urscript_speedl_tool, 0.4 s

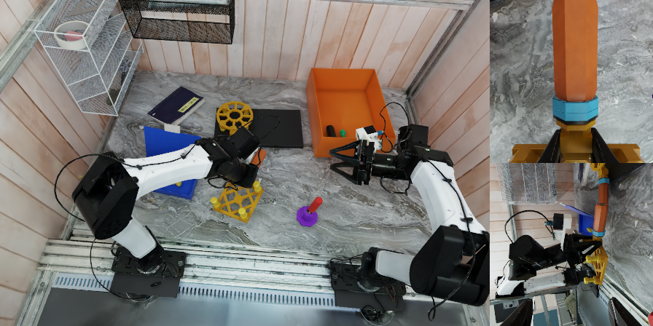R 242 660 413, -92 27 30, 26 96 -8, 66. L 18 795 432, 34 90 26, 87 -20 -44, 22. Camera 894, 1 85 52, 100 -1 0

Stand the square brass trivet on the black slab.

speedl(in_tool([-0.009, -0.005, 0.005, 0.02, -0.01, 0.03]), a=5) # right
rq_move(70) # right
speedl(in_tool([0.010, -0.007, -0.025, -0.50, 0.59, 1.01]), a=5) # left
rq_move(255) # left
